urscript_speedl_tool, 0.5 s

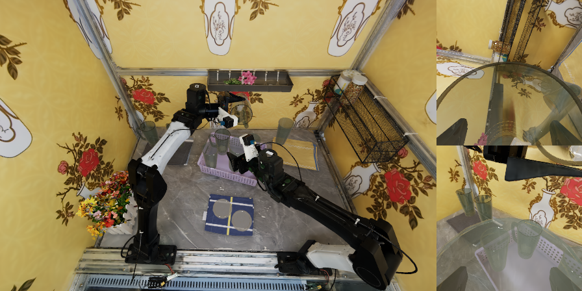R 71 590 455, -52 23 82, 84 0 54, 80. L 83 481 574, 98 11 17, -6 96 -26, 80. Camera 883, -1 78 63, 100 1 0

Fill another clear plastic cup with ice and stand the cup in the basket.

speedl(in_tool([-0.001, 0.001, 0.001, 0.00, -0.01, 0.00]), a=5) # right
rq_move(30) # right
speedl(in_tool([-0.001, 0.001, 0.000, 0.00, 0.00, 0.00]), a=5) # left
rq_move(64) # left
